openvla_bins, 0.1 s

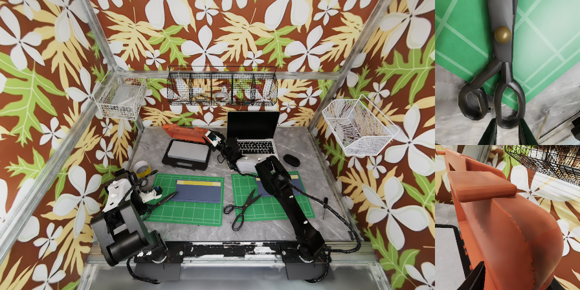R -58 -57 993, -72 -59 37, 65 -76 6, 49. L -345 301 817, 0 68 74, 61 58 -53, 24. Camera 878, 1 -63 -78

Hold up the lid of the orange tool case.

127 132 130 130 130 124 131 129 129 128 131 127 128 63
